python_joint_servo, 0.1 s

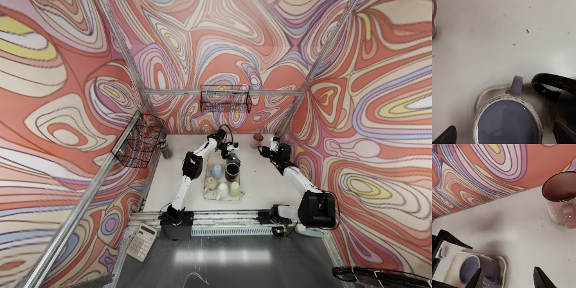R joints -3 74 45 4 -24 21, 401 -260 220, 84 36 -40, 13 -85 -51, 46. L joints -30 139 126 -54 41 62, 424 -68 117, -8 -71 -70, -99 15 -5, 92. Camera -121 71 903, 63 -1 -77, -1 -100 1
right.servo_j([-0.058, 1.296, 0.791, 0.063, -0.426, 0.373])
right.gripper.move(0.046)
left.servo_j([-0.521, 2.427, 2.204, -0.938, 0.718, 1.074])
left.gripper.move(0.092)

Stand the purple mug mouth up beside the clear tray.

right.servo_j([-0.058, 1.296, 0.791, 0.065, -0.427, 0.373])
left.servo_j([-0.520, 2.463, 2.153, -0.894, 0.718, 1.089])
